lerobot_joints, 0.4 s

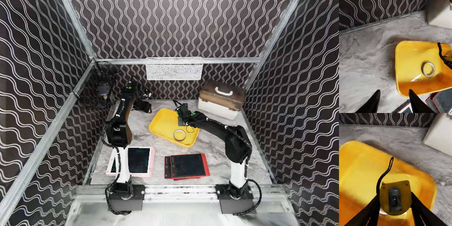R joints 39 113 92 -38 22 30, 420 -45 129, 59 0 -81, 4 -100 3, 58. L joints -4 126 128 -77 18 18, 473 220 180, 21 -32 -92, -44 -88 20, 60. Camera -133 59 897, 63 0 -77, 0 -100 -1
{"right_j1.pos": 38.9, "right_j2.pos": 113.4, "right_j3.pos": 91.7, "right_j4.pos": -38.1, "right_j5.pos": 21.9, "right_j6.pos": 30.4, "right_grip.pos": 62, "left_j1.pos": -4.4, "left_j2.pos": 126.4, "left_j3.pos": 128.3, "left_j4.pos": -77.1, "left_j5.pos": 18.1, "left_j6.pos": 18.3, "left_grip.pos": 64}

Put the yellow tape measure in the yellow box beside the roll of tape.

{"right_j1.pos": 44.1, "right_j2.pos": 133.2, "right_j3.pos": 113.2, "right_j4.pos": -36.9, "right_j5.pos": 20.3, "right_j6.pos": 28.4, "right_grip.pos": 19, "left_j1.pos": -4.4, "left_j2.pos": 126.4, "left_j3.pos": 128.3, "left_j4.pos": -77.1, "left_j5.pos": 18.1, "left_j6.pos": 18.3, "left_grip.pos": 64}
